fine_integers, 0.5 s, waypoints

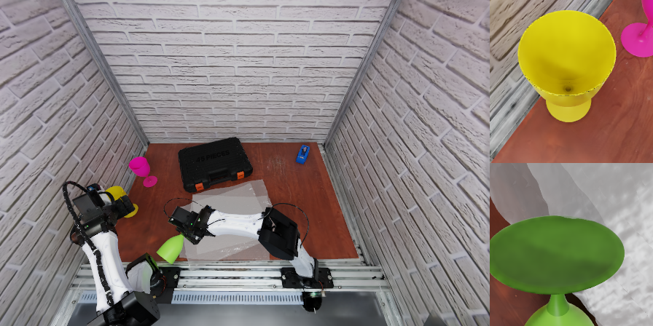R 154 185 84, 18 46 -87, -46 -74 -49, 51. L 205 454 200, 59 42 -69, 58 -82 0, 94. Camera -123 -50 891, 63 -1 -78, 0 -100 1
15367,18491,8369,-25374,6842,-721,5063,20478,45434,19976,-25636,-8142,-10913,9382

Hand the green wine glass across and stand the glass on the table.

17348,21516,4260,-25038,7150,-1234,4972,20506,45454,20012,-25620,-8136,-10937,9420
